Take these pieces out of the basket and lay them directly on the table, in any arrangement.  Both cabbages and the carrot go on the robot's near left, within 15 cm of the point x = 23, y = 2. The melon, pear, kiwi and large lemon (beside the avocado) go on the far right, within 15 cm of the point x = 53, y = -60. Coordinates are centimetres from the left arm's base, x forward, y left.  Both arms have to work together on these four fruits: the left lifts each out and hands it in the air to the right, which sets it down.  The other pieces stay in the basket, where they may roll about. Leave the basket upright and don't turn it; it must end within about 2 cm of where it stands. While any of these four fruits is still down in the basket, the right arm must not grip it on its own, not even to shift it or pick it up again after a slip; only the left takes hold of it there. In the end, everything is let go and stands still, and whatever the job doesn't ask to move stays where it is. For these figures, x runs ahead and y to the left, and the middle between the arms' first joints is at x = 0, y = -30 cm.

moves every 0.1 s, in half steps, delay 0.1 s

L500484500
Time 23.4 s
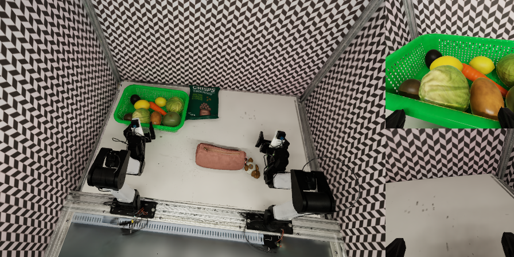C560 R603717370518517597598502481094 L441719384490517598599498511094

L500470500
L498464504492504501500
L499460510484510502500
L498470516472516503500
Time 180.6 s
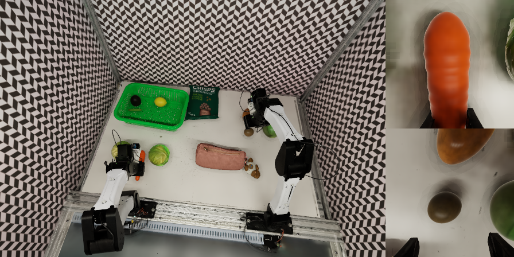C560 R584722384509597521598487515067 L441744334509593535599493491026

L498500500500498502528
L498500500500498502524
hold
hold
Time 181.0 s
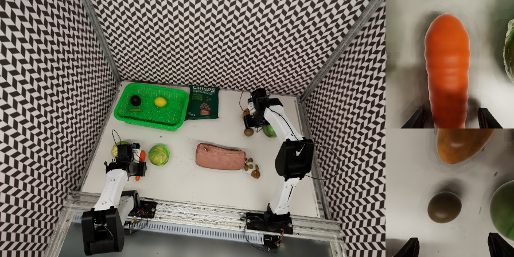C560 R584722384509597521598487515067 L441744334509593535599493491053

hold
hold
L495474494
L495448490
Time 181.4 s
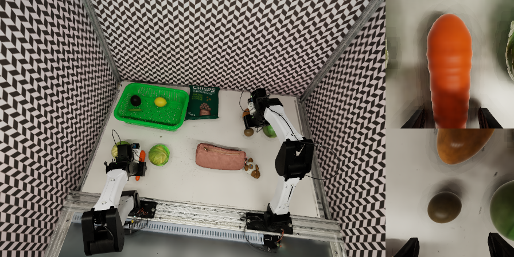C560 R584722384509597521598487515067 L441744334509593535600494492053

L495412488
L495386492
L499380486
L502388480494504499500
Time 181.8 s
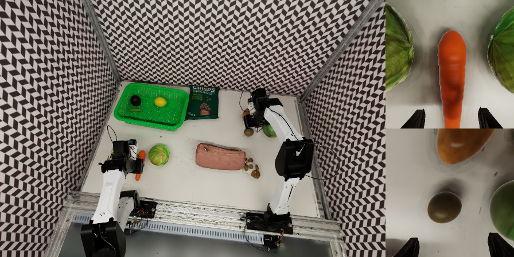C560 R584722384509597521598487515067 L440731335507592538600495494053

L506404475492504497500
L506416475492504497500
L506448479492504497500
L506474483492504497500
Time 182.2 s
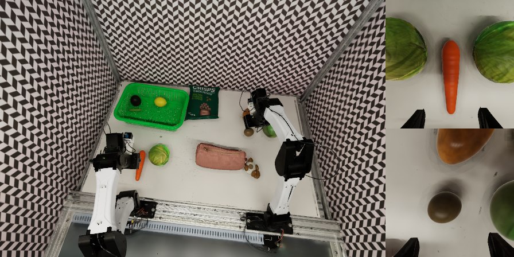C560 R584722384509597521598487515067 L439715333506592539600496494053

L505494487494504497500
L506494495496504496500
L504490502
L504490504
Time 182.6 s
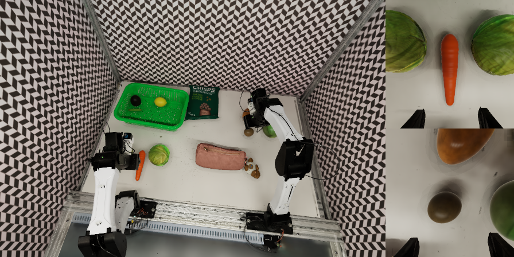C560 R584722384509597521598487515067 L440714331507593535600495494053

L502488504
L502490504
L502494502
hold
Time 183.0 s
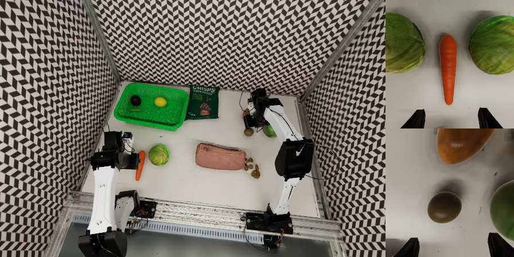C560 R584722384509597521598487515067 L440713331508593535600494492053

hold
hold
hold
hold
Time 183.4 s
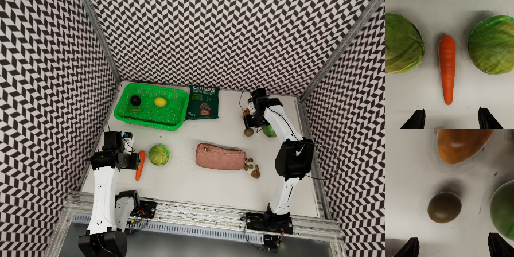C560 R584722384509597521598487515067 L440713331509593535599494492053

hold
hold
hold
hold
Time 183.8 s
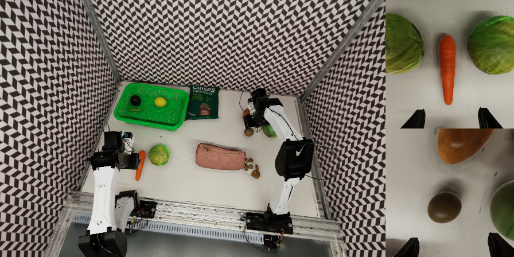C560 R584722384509597521598487515067 L440713331509593535599494492053

hold
hold
hold
hold
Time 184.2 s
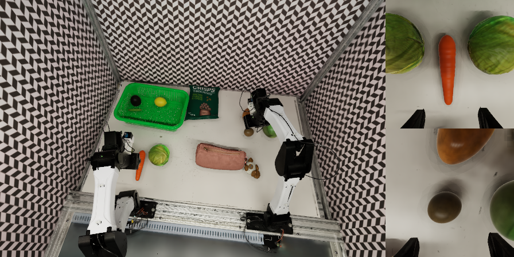C560 R584722384509597521598487515067 L440713331509593535599494492053

done
